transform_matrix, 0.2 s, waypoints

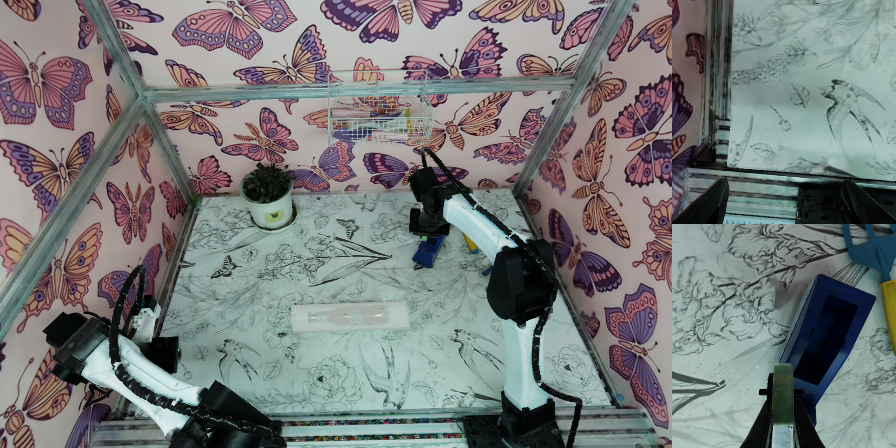R 485 -185 112, 36 -10 -93, -19 -98 3, 12. L 129 446 166, 33 3 -94, 8 -100 0, 79. Camera -121 65 889, 64 0 -77, -2 -100 -2
right matrix: 0.915 -0.188 0.358 0.485 -0.163 -0.982 -0.099 -0.185 0.370 0.032 -0.928 0.112; gripper: 0.012
left matrix: 0.941 0.084 0.327 0.129 0.078 -0.997 0.030 0.446 0.328 -0.003 -0.945 0.166; gripper: 0.079

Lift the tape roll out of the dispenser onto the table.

right matrix: 0.870 0.070 0.489 0.484 0.048 -0.997 0.058 -0.148 0.492 -0.027 -0.870 0.150; gripper: 0.008
left matrix: 0.941 0.083 0.328 0.129 0.080 -0.997 0.022 0.446 0.329 0.006 -0.944 0.166; gripper: 0.080
